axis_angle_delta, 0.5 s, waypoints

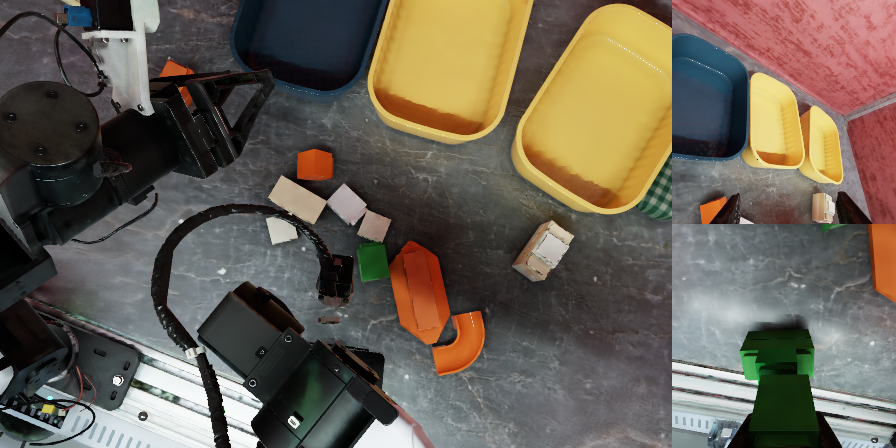R 98 0 105, -1 -2 -100, 26 -96 1, 31. L 308 160 247, 84 -39 -37, -3 -71 70, 58. Camera 154 22 743, 14 4 -99, 36 -93 2

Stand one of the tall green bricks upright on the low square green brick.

right position: -0.2 0.4 -0.8; rotation: 0.97 -0.22 0.08 0.8; gripper: 0.0
left gripper: 5.9
